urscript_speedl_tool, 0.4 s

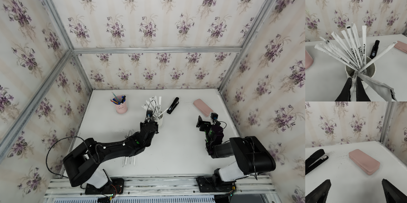R 356 759 497, 12 17 98, 99 4 -12, 84. L -5 704 459, 19 28 94, 98 -3 -19, 6. Camera 877, 0 76 65, 100 0 0

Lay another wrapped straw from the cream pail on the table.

speedl(in_tool([0.000, 0.000, 0.000, 0.00, 0.00, 0.00]), a=5) # right
rq_move(0) # right
speedl(in_tool([0.152, 0.000, -0.145, 0.01, -0.07, 0.00]), a=5) # left
rq_move(243) # left
